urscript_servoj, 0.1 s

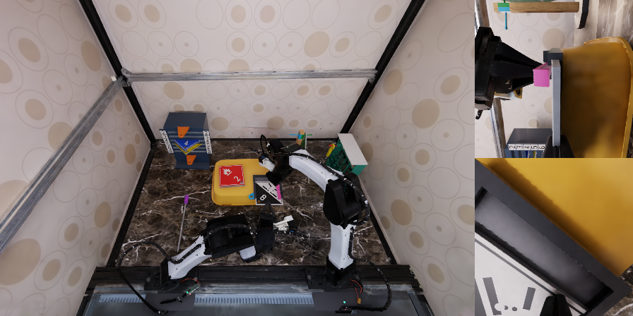R joints 26 116 97 -62 -1 -14, 381 -117 96, 13 9 -99, 64 -77 1, 0. L joints -73 135 52 86 -64 93, 270 -80 76, 98 -17 1, 1 0 -100, 5. Camera -123 54 879, 64 0 -77, -1 -100 -1
servoj([0.4537, 2.0188, 1.6959, -1.0850, -0.0207, -0.2459]) # right
rq_move(255) # right
servoj([-1.2816, 2.3506, 0.9140, 1.4959, -1.1129, 1.6235]) # left
rq_move(242) # left

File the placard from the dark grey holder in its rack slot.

servoj([0.4604, 2.0305, 1.6876, -1.1068, -0.0118, -0.2390]) # right
servoj([-1.3644, 2.3379, 0.8630, 1.5262, -1.2221, 1.6196]) # left
rq_move(255) # left
